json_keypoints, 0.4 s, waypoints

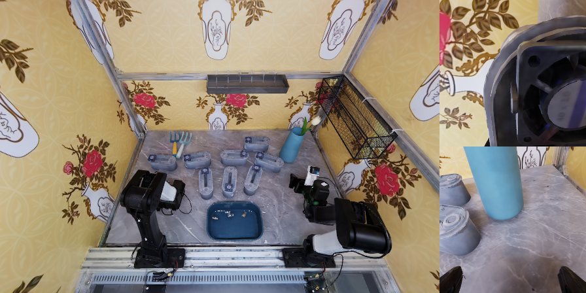R 337 -351 80, 93 -7 -36, -12 -98 -12, 92. L 239 434 56, 16 98 -13, -2 -13 -99, 24. Camera -135 48 886, 64 1 -76, 0 -100 -1
{"right": {"points": [225.9, -342.7, 124.2, 344.2, -296.1, 87.4, 330.5, -406.0, 73.6]}, "left": {"points": [219.6, 317.0, 71.0, 238.6, 431.7, 33.9, 239.6, 437.2, 77.4]}}

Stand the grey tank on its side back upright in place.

{"right": {"points": [226.0, -342.6, 124.2, 344.3, -296.1, 87.5, 330.6, -406.0, 73.7]}, "left": {"points": [204.6, 314.4, 93.9, 222.8, 428.8, 61.0, 226.1, 432.2, 80.5]}}
